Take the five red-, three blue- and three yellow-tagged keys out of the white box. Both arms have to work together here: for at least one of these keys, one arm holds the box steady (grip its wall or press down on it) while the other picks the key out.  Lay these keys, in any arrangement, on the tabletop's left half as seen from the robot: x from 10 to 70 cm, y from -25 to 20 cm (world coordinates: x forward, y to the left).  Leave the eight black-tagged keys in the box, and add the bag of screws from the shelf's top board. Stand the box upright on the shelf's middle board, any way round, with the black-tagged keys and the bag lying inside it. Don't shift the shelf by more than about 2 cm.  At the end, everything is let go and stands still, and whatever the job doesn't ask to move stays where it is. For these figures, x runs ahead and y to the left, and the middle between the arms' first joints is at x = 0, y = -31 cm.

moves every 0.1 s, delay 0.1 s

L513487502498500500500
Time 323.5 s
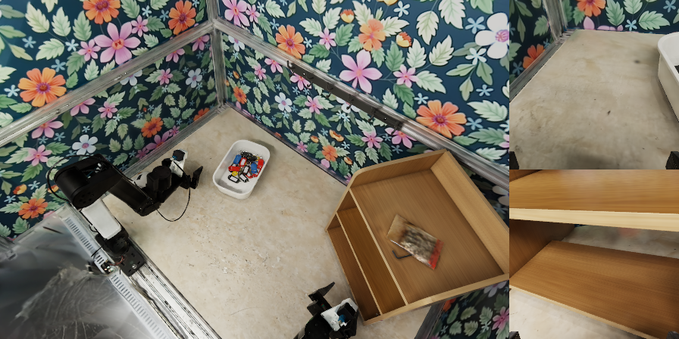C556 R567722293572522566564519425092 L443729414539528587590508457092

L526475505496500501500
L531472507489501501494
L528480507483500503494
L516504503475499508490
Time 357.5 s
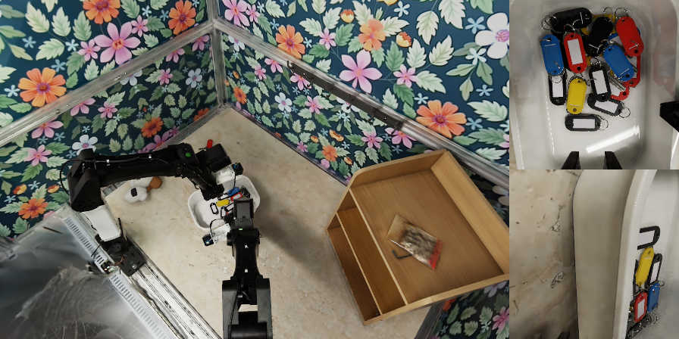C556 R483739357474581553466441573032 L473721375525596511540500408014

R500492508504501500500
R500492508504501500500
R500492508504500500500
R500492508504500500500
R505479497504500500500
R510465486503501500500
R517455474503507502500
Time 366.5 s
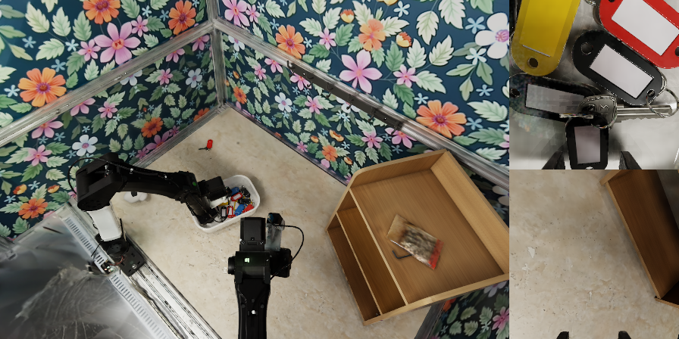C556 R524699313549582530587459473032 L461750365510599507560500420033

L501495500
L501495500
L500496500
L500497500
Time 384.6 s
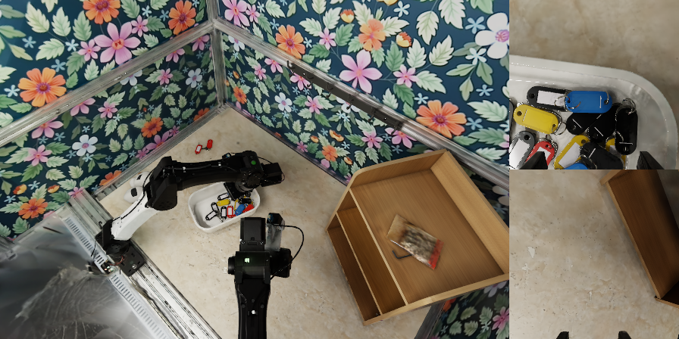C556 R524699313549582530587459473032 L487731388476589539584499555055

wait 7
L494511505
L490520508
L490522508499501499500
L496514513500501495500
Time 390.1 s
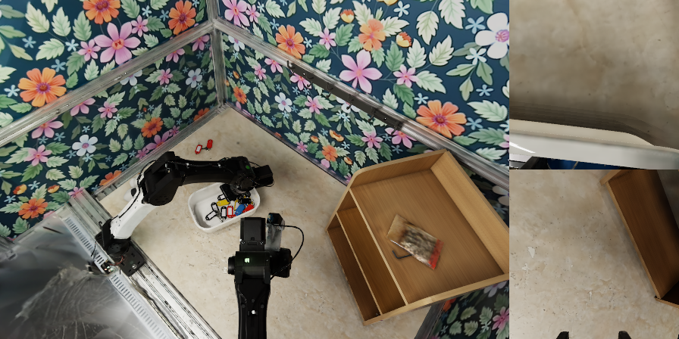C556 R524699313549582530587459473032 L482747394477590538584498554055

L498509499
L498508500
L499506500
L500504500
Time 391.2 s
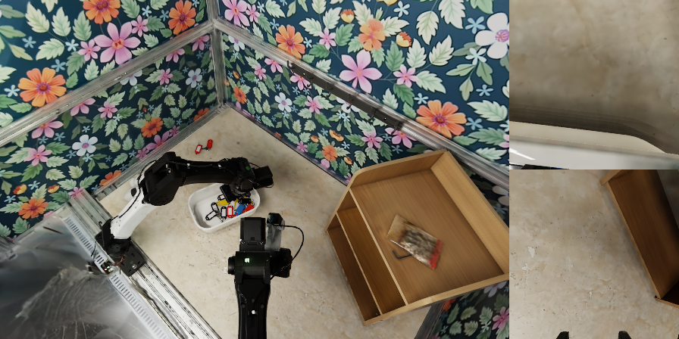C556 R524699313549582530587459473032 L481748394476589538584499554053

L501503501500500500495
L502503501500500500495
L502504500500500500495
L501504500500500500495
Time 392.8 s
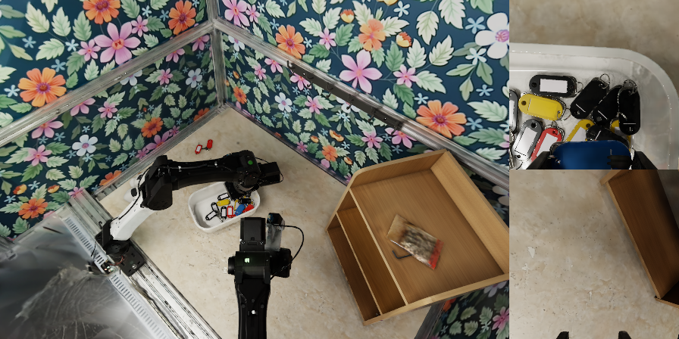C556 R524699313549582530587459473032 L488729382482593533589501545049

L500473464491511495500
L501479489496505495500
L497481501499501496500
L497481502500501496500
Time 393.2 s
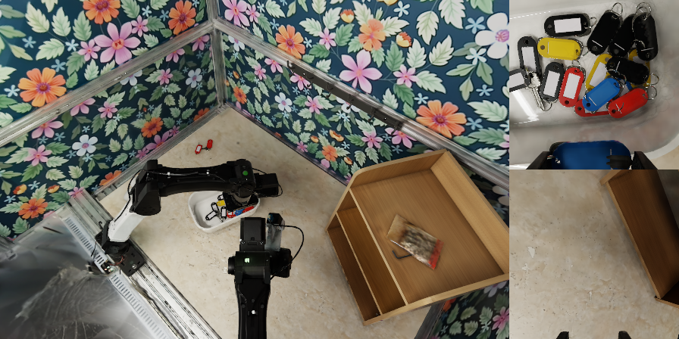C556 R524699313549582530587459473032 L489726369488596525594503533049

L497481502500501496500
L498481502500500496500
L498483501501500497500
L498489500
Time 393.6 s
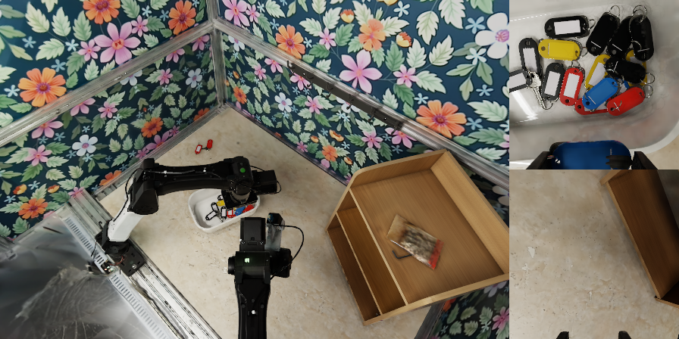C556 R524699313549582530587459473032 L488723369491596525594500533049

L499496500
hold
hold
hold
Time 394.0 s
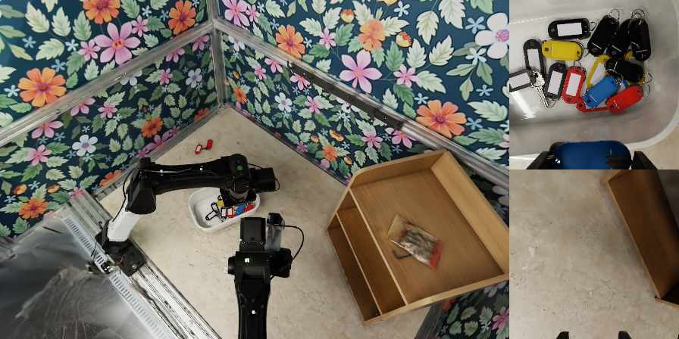C556 R524699313549582530587459473032 L488721369492596525594500533049

hold
L500502500
L500503500
L500503500
L500503500
L500503500
L500503501
L500502501
L500502501
L500502501
L500502500
L500503500
L483503521499505500500
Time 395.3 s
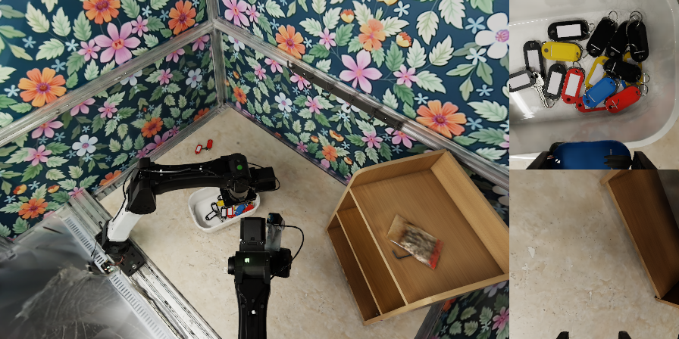C556 R524699313549582530587459473032 L488720370492596526594499533049

L466503542498511500500
L452499560497515499500
L454486568497518494500
L461482565498522491500
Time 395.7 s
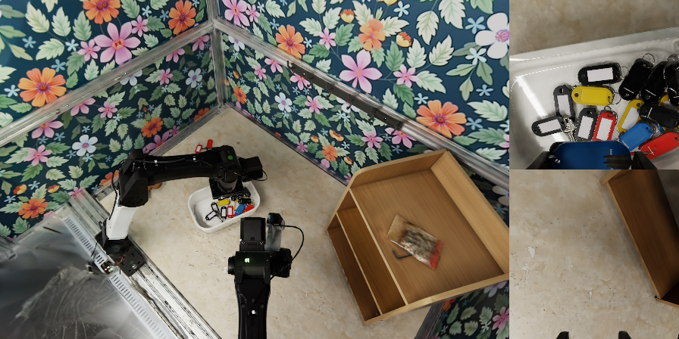C556 R524699313549582530587459473032 L474725383486596523596508528049

L463487560497525492500
L463493559497526493500
L462494560497526494500
L461493560497527494500
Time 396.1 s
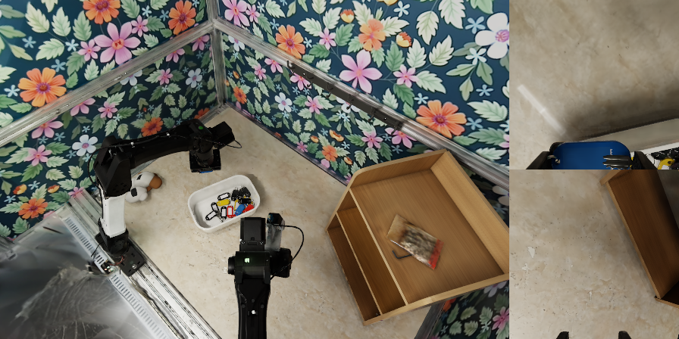C556 R524699313549582530587459473032 L457723404491598520599506513049

L462491560498528493500
L471508550499525493500
L481526542500522493500
L492546526500517495500
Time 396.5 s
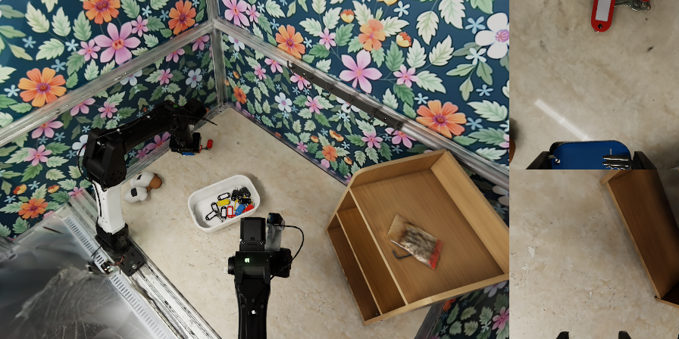C556 R524699313549582530587459473033 L440724422496598517600504496049

L496559514500513495500
L494554511502509494500
L489544516504505493500
L489531521506503492500
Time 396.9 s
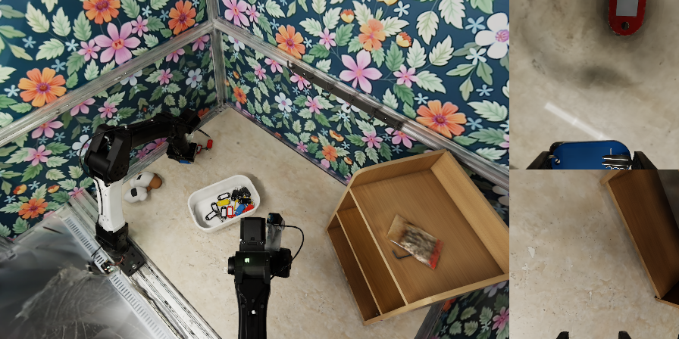C556 R524699313549582530587459473033 L434742423496599511599505485049

L492525520506502493500
L500514515506503493500
L506507511505503494500
L509502508504503494514
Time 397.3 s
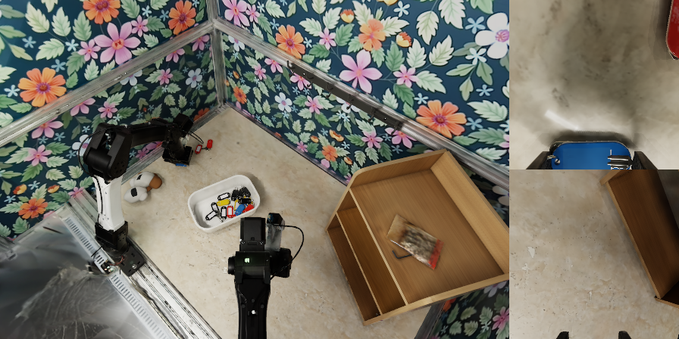C556 R524699313549582530587459473033 L429749426498599514599504485049

L508502506502502495514
L507502504502501495509
L506502503501501495500
L505501503501501496500
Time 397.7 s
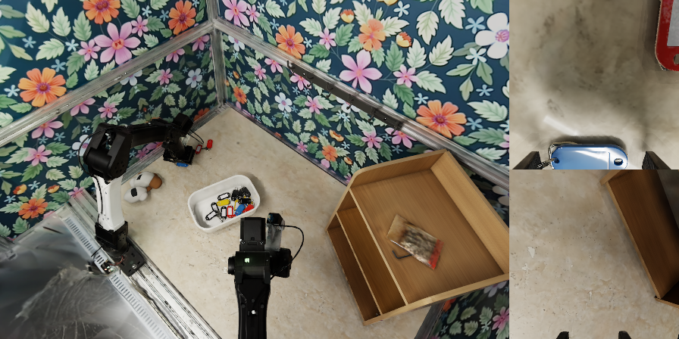C556 R524699313549582530587459473033 L430750428500599516599502484062

L503500502
L501500502
hold
L499473499
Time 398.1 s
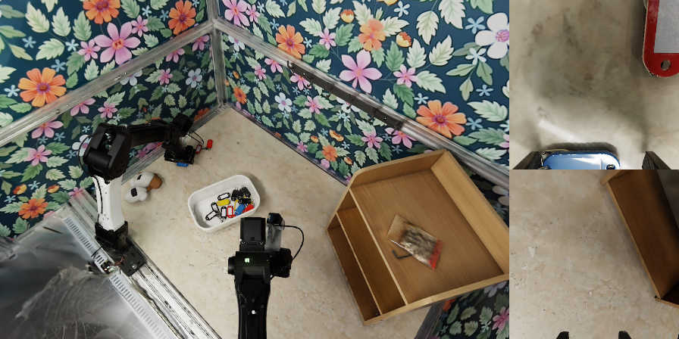C556 R524699313549582530587459473033 L431750428504598517599499483062

L499446498
L500420498
L500401498
L514415477502499500495
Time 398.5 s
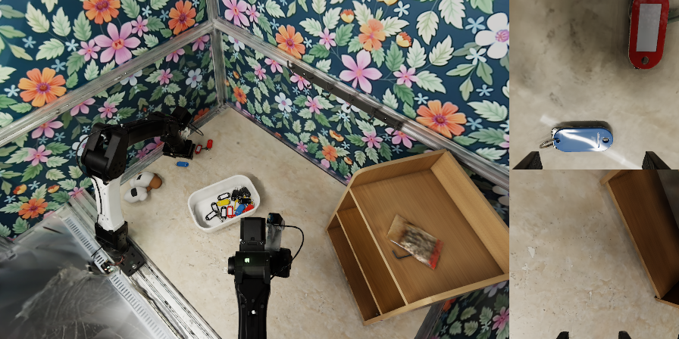C556 R524699313549582530587459473033 L432738430504598517599499483062

L527438454499498501495
L542471432496497503495
L553488427496495502495
L553495430499492502495
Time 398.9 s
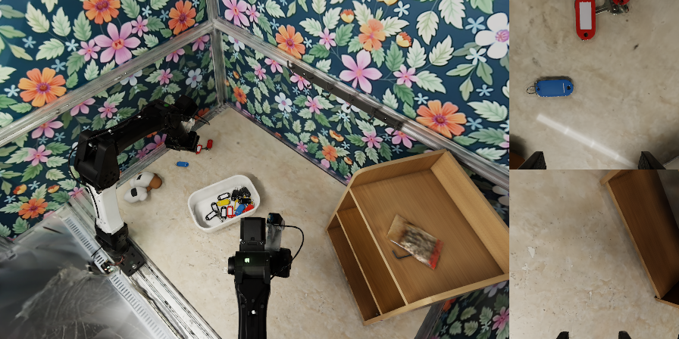C556 R524699313549582530587459473033 L443721419506598518598498480056

L549496435501489501495
L548495438503488501495
L549495440504487501495
L549498442503487501495
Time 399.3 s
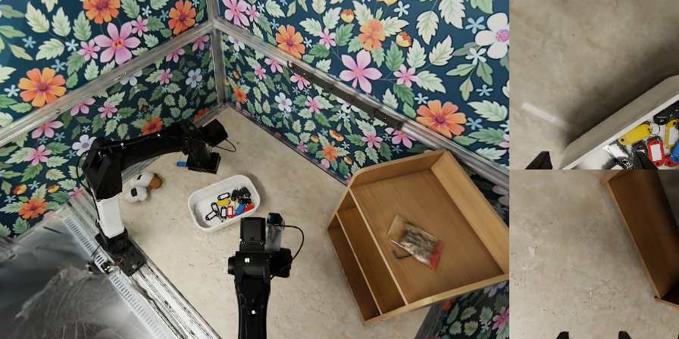C556 R524699313549582530587459473033 L463723396506599516598498481049

L551501445503487501495
L537520462503488501495
L521536476503489502495
L506529493504491502495
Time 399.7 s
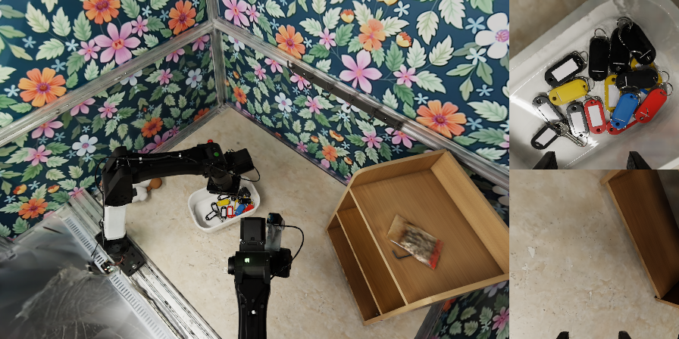C556 R524699313549582530587459473033 L480727377505599516599497485042

L500516503504493501495
L502501505505495500495
L501496504505497500495
L499496503504498501495
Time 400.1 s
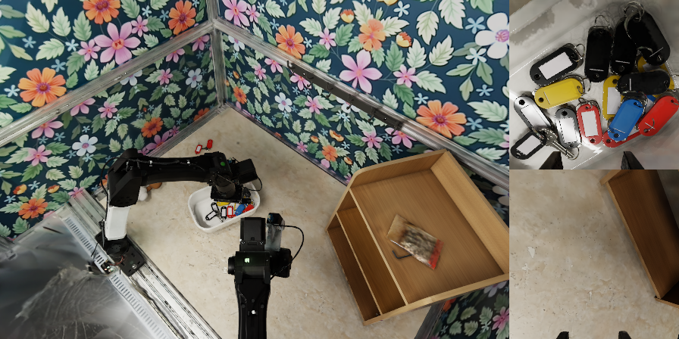C556 R524699313549582530587459473033 L481733376503599517600498491035

L499496503504498501495
L498496502503498501495
L499497501502499501495
L500497499501500500495
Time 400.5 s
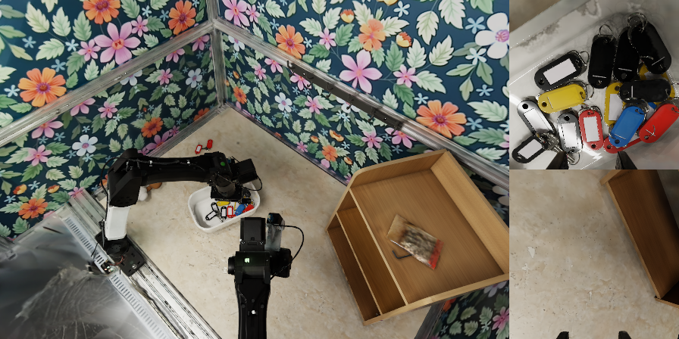C556 R524699313549582530587459473033 L481733378502598520600499493028

L500497498500501500495
L500497498500501500495
L500498499500500500495
L500498499500500500495
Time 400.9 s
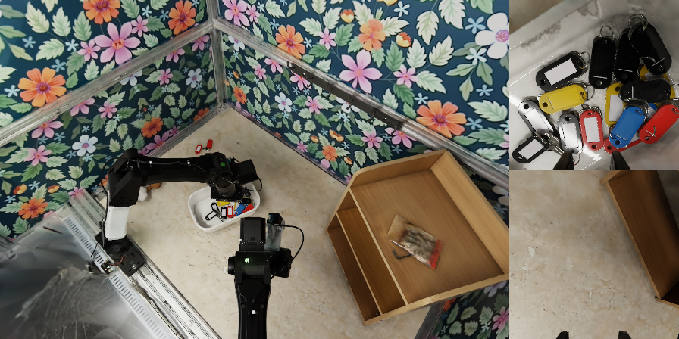C556 R524699313549582530587459473033 L481733378502598521600500493021

L500497500500500500495
L500498500500500500495
L500498500500500500495
L500499500500500500495
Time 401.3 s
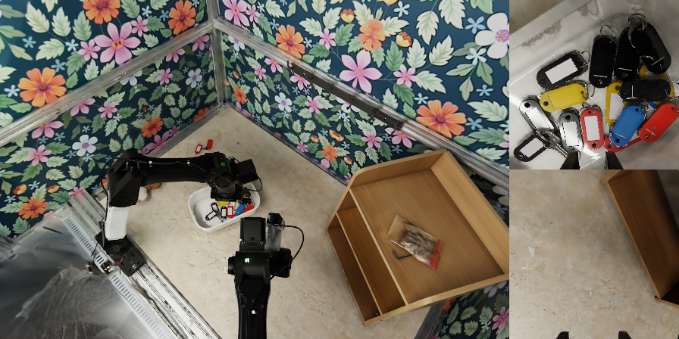C556 R524699313549582530587459473033 L481732377502598521600500493014

L500500500500500500495
L500500500500500499495
L500500500500500499495
hold
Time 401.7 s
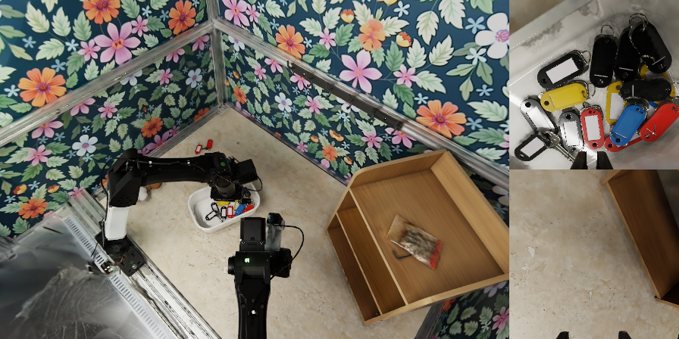C556 R524699313549582530587459473033 L480732377501598520600500493003

hold
hold
L502512503
L503522505
L503525505
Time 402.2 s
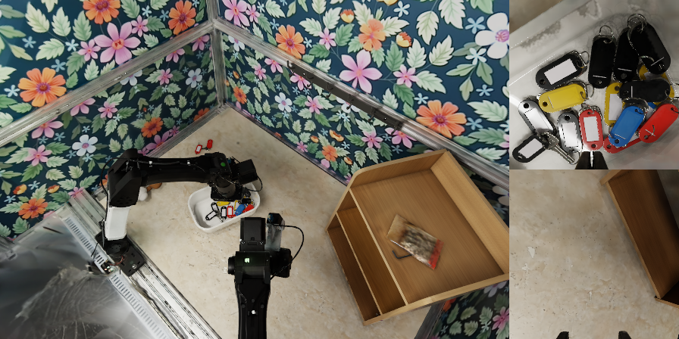C556 R524699313549582530587459473033 L481733378502598521600499493000

L503527506
L503528506
L501530506
L499529506
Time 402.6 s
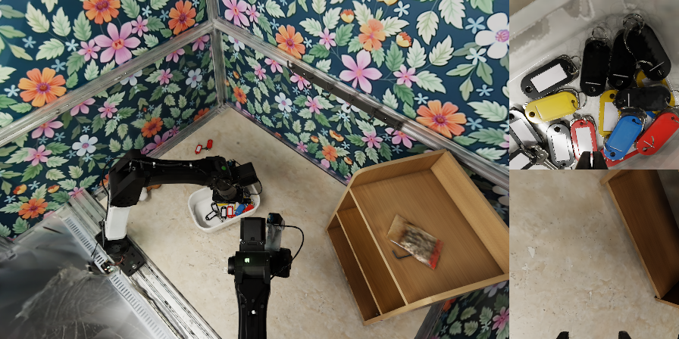C556 R524699313549582530587459473033 L482738378504598521600497493000

L498525506
L498523506
L498519505
L497520505498501503500
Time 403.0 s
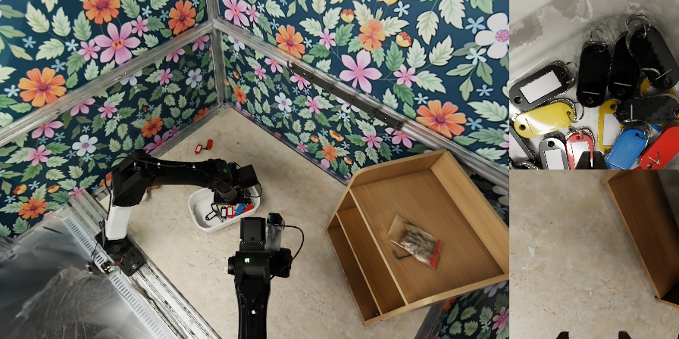C556 R524699313549582530587459473033 L483741379505597522600497493000

L496521505498501503500
L495522505498501503500
L495520503498500503500
L496518502498500503500
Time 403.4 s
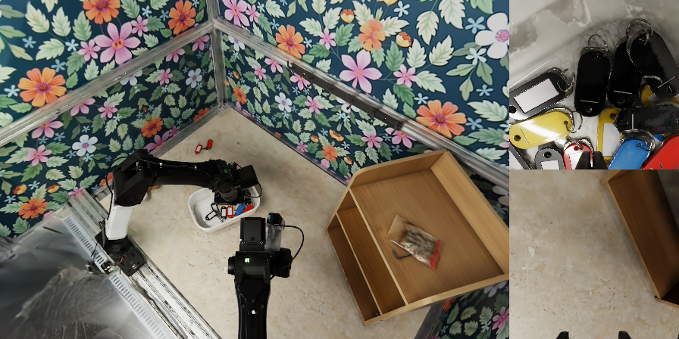C556 R524699313549582530587459473033 L483743380505597522600497493000

L496515501498500503500
L496515501498500503500
L495515501498500503500
L495515501498500503500
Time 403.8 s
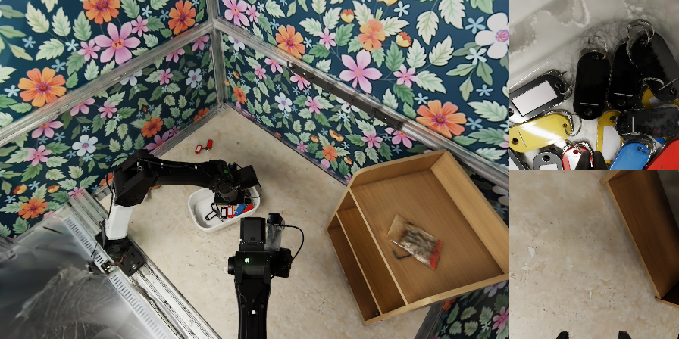C556 R524699313549582530587459473033 L483744380505597522600496493000

L495513501498500503500
L497507501
L500502500
hold
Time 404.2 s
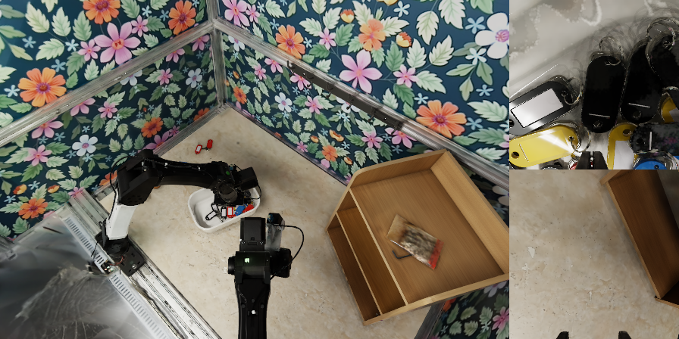C556 R524699313549582530587459473033 L482748380502598521600499493000

hold
hold
hold
hold
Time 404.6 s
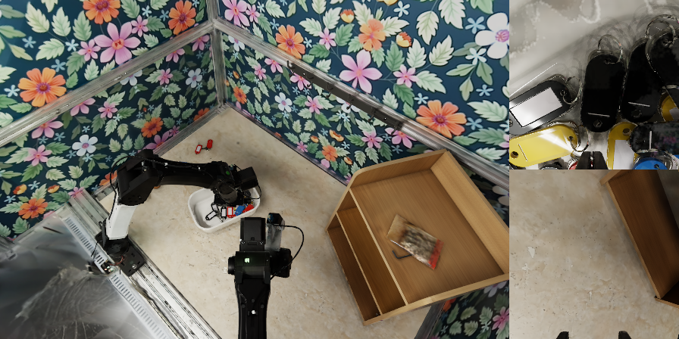C556 R524699313549582530587459473033 L482748380502598520600499493000

L501501500
L501503500
L501506500
L501508500
L500508500
L499506499
L498504499
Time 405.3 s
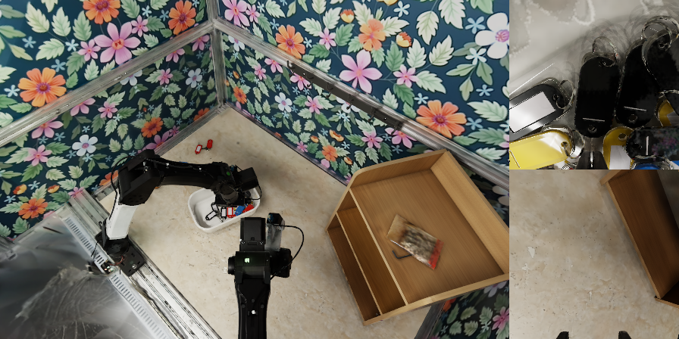C556 R524699313549582530587459473033 L482749380503598520600498493000

L498503499
L498503499
L498503499
L498503499
L499502499
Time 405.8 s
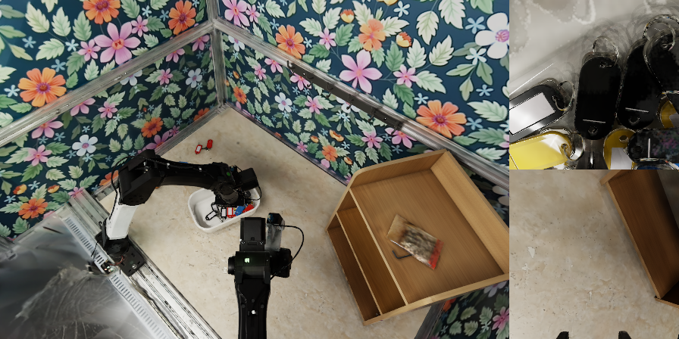C556 R524699313549582530587459473033 L482749380503598520600499493000

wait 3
L497500502
L495500504
L491500507
L488499509
